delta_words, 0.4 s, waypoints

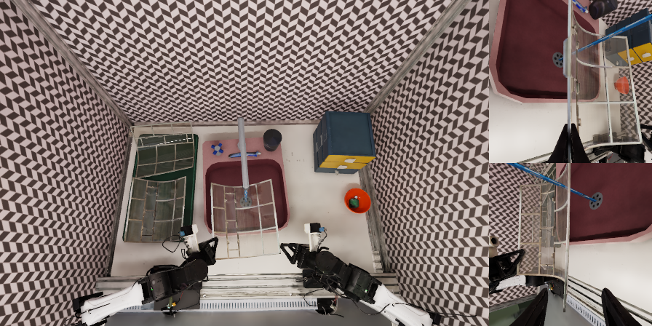R 145 925 31, -72 55 43, 62 78 3, 51. L -108 928 51, 48 60 64, 73 -68 9, 1. Camera 1150, 0 94 35, 100 0 0

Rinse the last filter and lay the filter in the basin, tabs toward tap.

R right 4 up 9 near 1 tipaway 35 ccw 27 tipright 21 open 1 L left 8 down 16 away 18 tipaway 1 cw 14 tipleft 1 close 1
